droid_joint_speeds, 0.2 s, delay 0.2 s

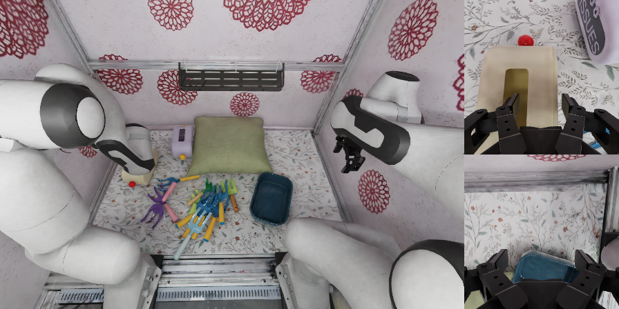R joints -10 -42 -14 -156 -10 115 31, 297 -442 302, 0 1 -100, -100 4 0, 85. L joints -14 10 12 -145 -104 177 61, 468 370 103, 44 -3 -90, -9 -100 0, 54. Camera -129 -35 868, 63 -2 -78, -2 -100 1

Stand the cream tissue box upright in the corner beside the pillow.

[0.00, 0.00, 0.00, 0.00, 0.00, 0.00, 0.00, 0.00, 0.00, 0.00, 0.00, 0.00, 0.00, 0.00, 0.00, 0.36]
